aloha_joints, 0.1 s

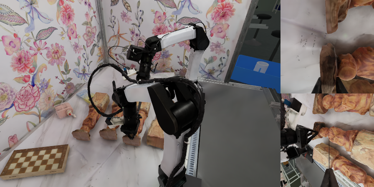R joints 32 89 76 -55 -34 28, 242 -43 192, -4 63 -77, 17 -76 -63, 2. L joints -35 93 62 -60 1 -42, 221 145 73, -2 -1 -100, 12 -99 0, 24. Camera 11 595 675, 28 -75 -59, -94 -34 -1
[-0.614, 1.621, 1.085, -1.044, 0.014, -0.736, 0.25, 0.555, 1.548, 1.318, -0.968, -0.593, 0.491, 0.02]

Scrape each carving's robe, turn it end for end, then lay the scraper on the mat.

[-0.614, 1.621, 1.085, -1.044, 0.014, -0.736, 0.00, 0.588, 1.616, 1.366, -0.962, -0.599, 0.480, 0.00]
